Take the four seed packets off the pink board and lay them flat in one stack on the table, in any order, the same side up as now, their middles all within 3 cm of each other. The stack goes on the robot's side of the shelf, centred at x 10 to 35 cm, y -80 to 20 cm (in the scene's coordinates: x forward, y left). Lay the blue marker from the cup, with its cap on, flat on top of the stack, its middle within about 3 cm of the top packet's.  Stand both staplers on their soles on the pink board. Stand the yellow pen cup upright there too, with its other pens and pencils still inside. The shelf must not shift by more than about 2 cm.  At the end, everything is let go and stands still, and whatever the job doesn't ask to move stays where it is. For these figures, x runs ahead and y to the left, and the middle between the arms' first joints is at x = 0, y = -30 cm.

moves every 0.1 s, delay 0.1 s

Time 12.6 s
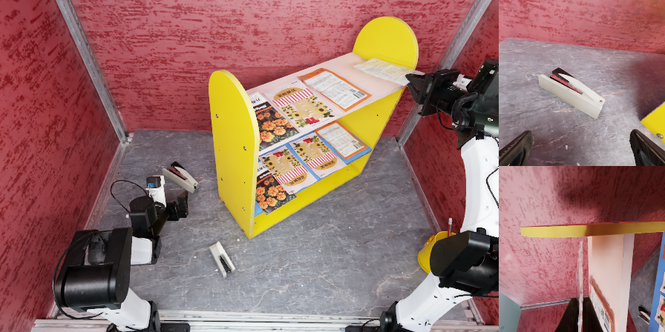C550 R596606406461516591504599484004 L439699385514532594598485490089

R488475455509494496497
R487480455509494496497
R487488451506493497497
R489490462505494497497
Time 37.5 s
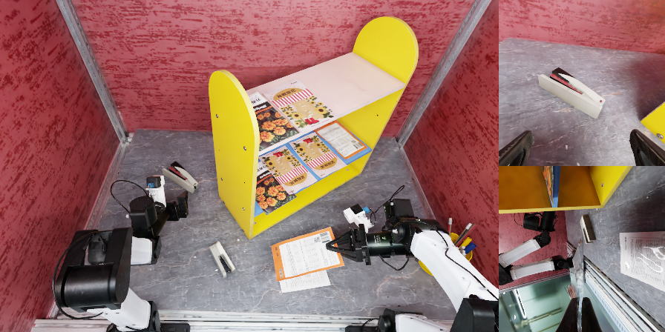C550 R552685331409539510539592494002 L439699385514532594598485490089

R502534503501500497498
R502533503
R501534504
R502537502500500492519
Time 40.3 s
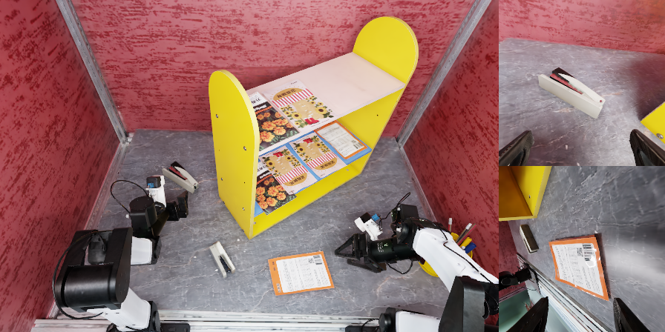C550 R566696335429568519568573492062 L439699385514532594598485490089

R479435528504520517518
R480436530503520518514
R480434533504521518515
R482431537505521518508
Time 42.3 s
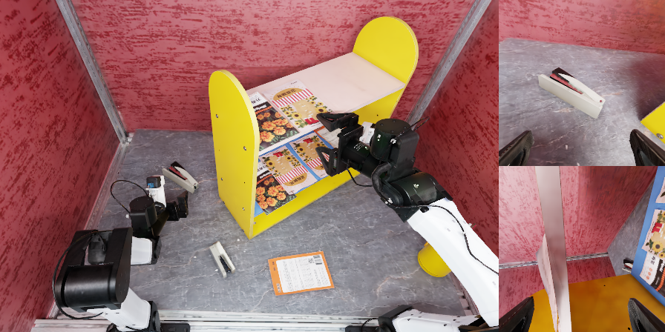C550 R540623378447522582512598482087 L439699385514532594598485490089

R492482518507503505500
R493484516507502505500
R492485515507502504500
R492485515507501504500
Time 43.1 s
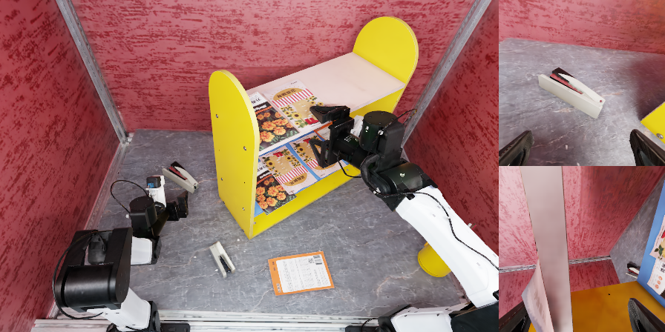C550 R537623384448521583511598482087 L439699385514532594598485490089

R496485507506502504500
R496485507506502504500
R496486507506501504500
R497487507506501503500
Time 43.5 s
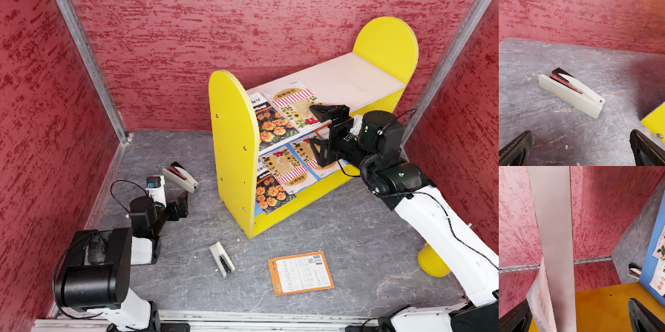C550 R536622384448519583510598484087 L439699385514532594598485490089

R498489505505501503500
R499491502504501502500
R500494500
R500498500
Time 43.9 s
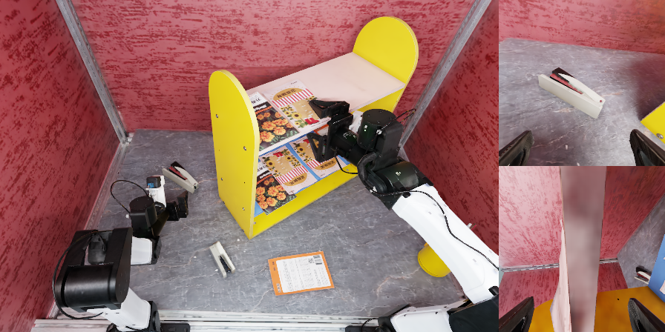C550 R536619386448514585507599488087 L439699385514532594598485490089

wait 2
R500502499
hold
R500502499
R500502499
R500502499
R500502499
R500502499
R499511502499500500486
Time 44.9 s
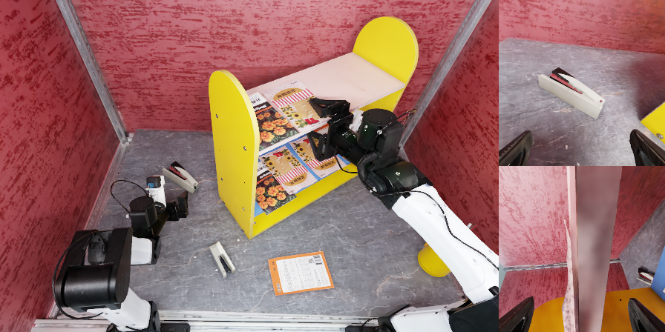C550 R536619386448513585507599489087 L439699385514532594598485490089

R498519504499500500486
R498519504499500500460
R499514503499500500460
R499504502501500500476
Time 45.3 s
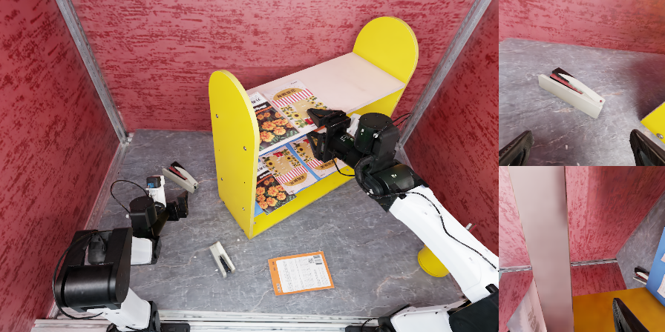C550 R535621386448512585507599490039 L439699385514532594598485490089

R500509501498500499495
R500511501497500499500
R500511501497500499500
R500511501497500499500
R503511495497500499500
R506511489497500499500
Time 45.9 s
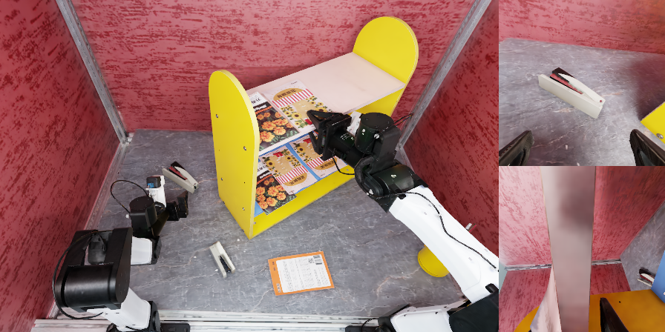C550 R535621387448511585506599491034 L439699385514532594598485490089

R509510483497500498500
R511510480496500498500
R508498486496500498508
R505486492496500498508
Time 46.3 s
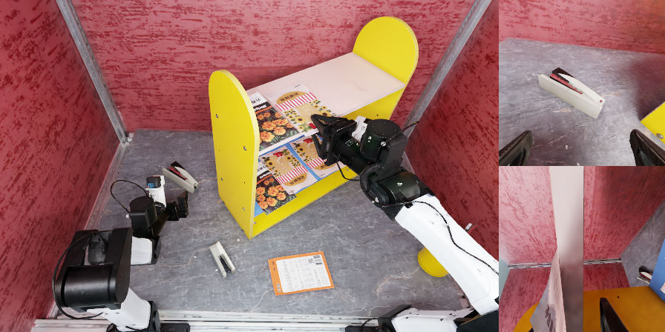C550 R538621382448511585506599490037 L439699385514532594598485490089

R505483495497500498500
R506481494
R508488493
R509490492
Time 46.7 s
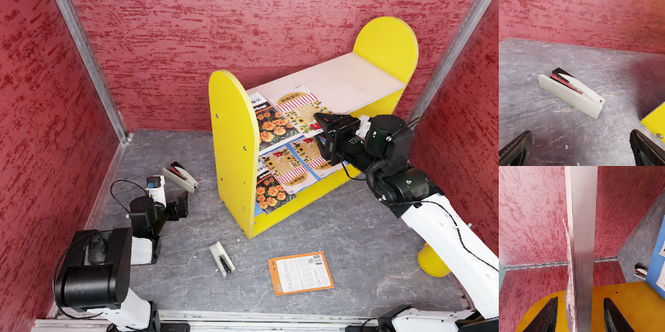C550 R538620380449516584508599486041 L439699385514532594598485490089

R509485490
R510482490504500501500
R509482492504500501500
R506484494504499501500
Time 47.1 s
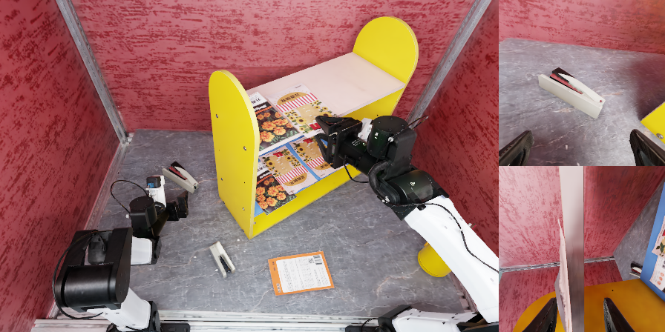C550 R540619379449517584508598485041 L439699385514532594598485490089

R505486496504499501500
R504486496504499501500
R504486496504499501500
R504486496504499501500
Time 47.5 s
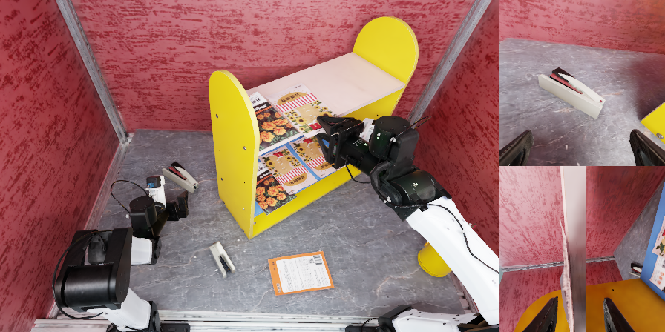C550 R540619378449517584508598485041 L439699385514532594598485490089

R504487497504500501500
R502488497503500501500
R500491499
R500493500
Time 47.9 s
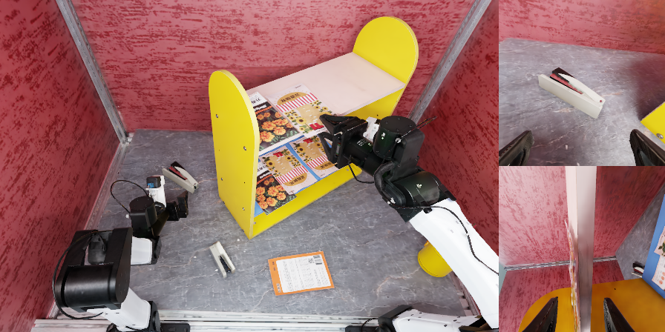C550 R541617377449516585507599486041 L439699385514532594598485490089

R500495500
R500497501
hold
hold
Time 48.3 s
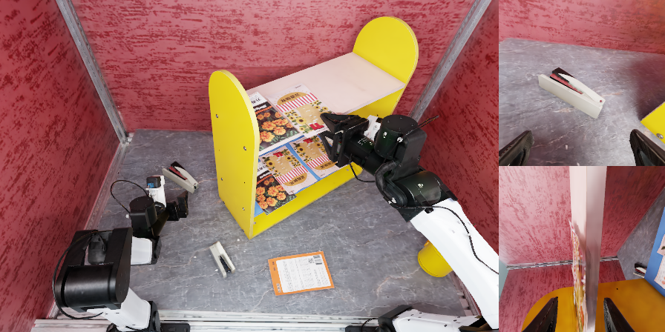C550 R541616377449514585507599487041 L439699385514532594598485490089

hold
hold
hold
R500496500500500500476
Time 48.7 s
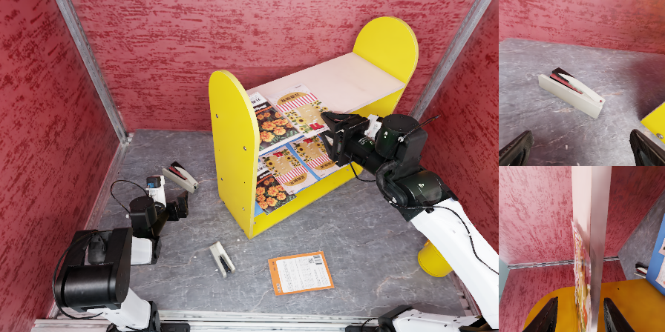C550 R541616377449514585507599488041 L439699385514532594598485490089

R501490499500500500476
R501491499500500500469
R500498500499500499482
R499509502497500498495
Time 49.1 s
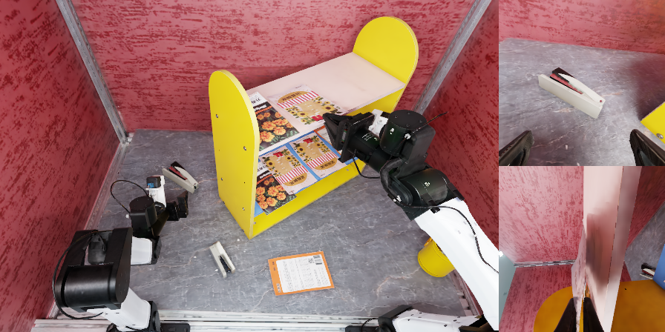C550 R542610377449510585506599491004 L439699385514532594598485490089

R499511502496500498500
R498511503496500498500
R498510502497500498500
R503486495
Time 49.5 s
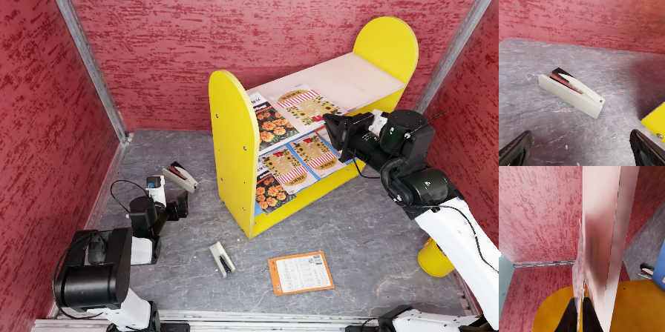C550 R541612377449512585507599489004 L439699385514532594598485490089

R508461487
R508463488
R506480491
R501509497495499498496
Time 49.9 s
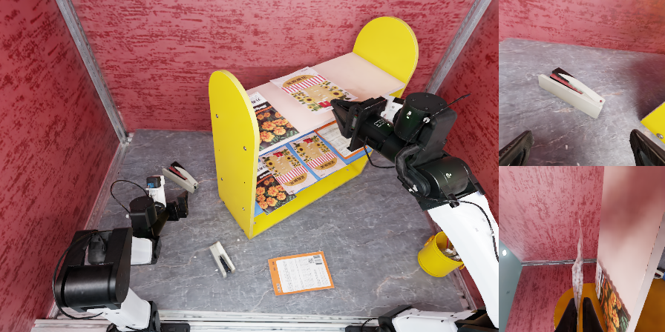C550 R544597374449508586505600494004 L439699385514532594598485490089

R499519501493499498496
R499513501496499499496
R500509502
R500506502
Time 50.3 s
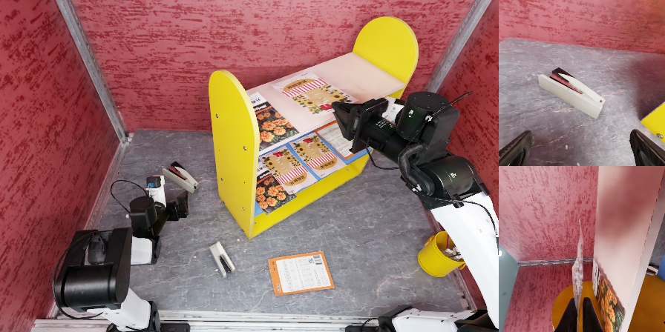C550 R543601374448514585508599488004 L439699385514532594598485490089

R500502501
hold
R500497500
R500497500
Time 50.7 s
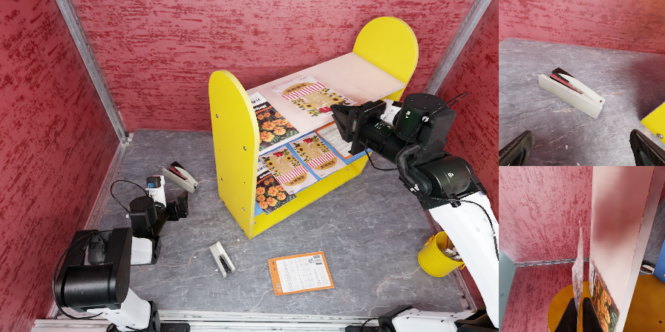C550 R543602374448515584508599488004 L439699385514532594598485490089

R500497500
R500497500
R500497500
R500497500
R500497500
R500498499
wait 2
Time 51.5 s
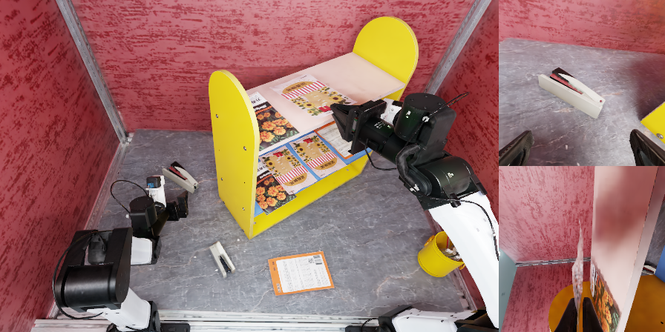C550 R543602374448514584508599488004 L439699385514532594598485490089

hold
R511486482500493502496
R522473465501486503496
R529461448502480504496
R525453434504474505496
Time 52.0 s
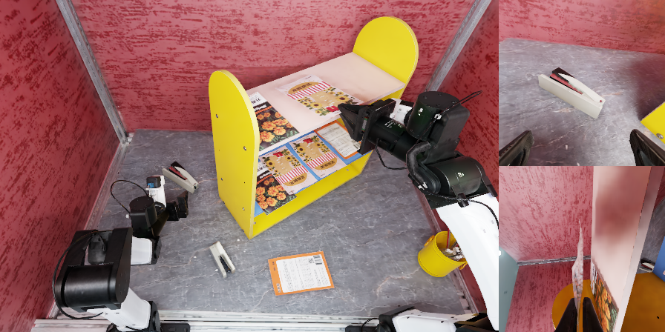C550 R552598371444512582505599488004 L439699385514532594598485490089

R511463430502470503496
R501480434499468501496
R492495450495472500496
R489506452493472500496
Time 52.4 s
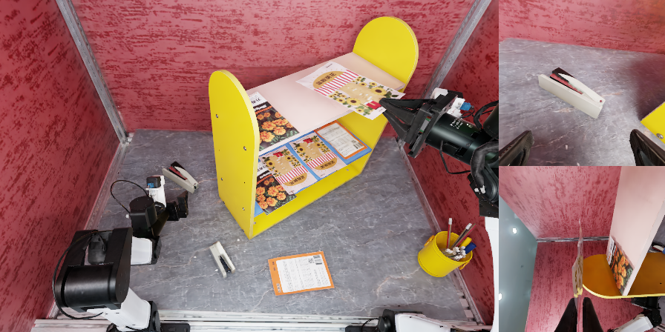C550 R559585354428506569503600495004 L439699385514532594598485490089

R489509450493471500496
R486516448492471500496
R481520447492470499497
R482519457493476500497
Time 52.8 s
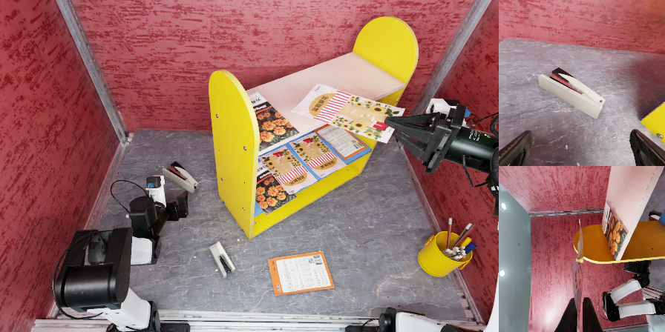C550 R557588342414510550506599490004 L439699385514532594598485490089

R481524463492479500497
R479530465492480499497
R476533464491480499497
R477538466491481498497
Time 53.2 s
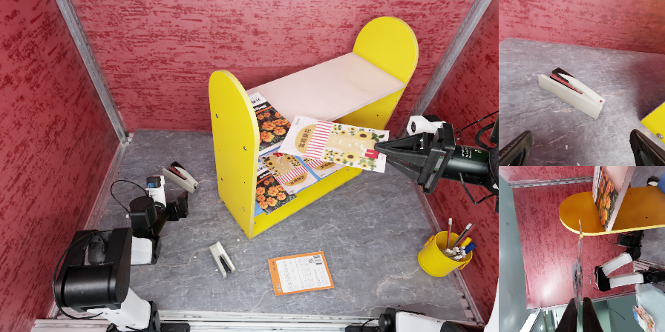C550 R551595333406514532510599487004 L439699385514532594598485490089

R478540469491482498497
R479538469493483497496
R482538471495485497496
R485540475496486496496
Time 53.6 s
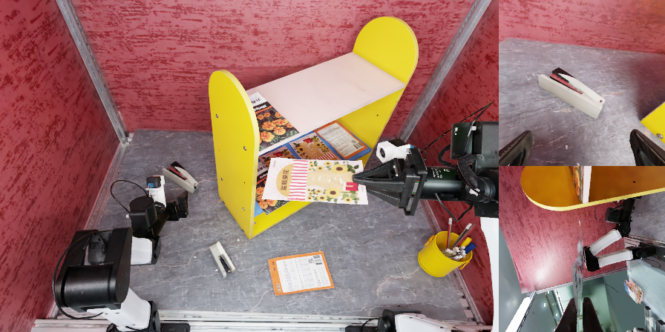C550 R544608325403518513516597480004 L439699385514532594598485490089

R488539480497488496496
R492540485498489496496
R494543487499490496496
R496541487500491496496
